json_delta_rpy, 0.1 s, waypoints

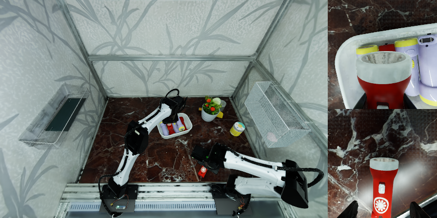R 128 -195 86, 24 -18 -95, -56 -83 1, 61. L 399 24 120, 28 5 -96, 17 -98 -1, 37. Camera -120 63 882, 64 -1 -77, -1 -100 0

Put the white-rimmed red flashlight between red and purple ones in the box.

{"right": {"position": {"x": 7.0, "y": 8.3, "z": -31.5}, "rotation": {"roll": 0.3, "pitch": 0.4, "yaw": 1.0}, "grip": 0.67}, "left": {"position": {"x": 13.3, "y": 3.4, "z": -9.1}, "rotation": {"roll": -0.3, "pitch": -10.4, "yaw": 8.3}, "grip": 0.00}}
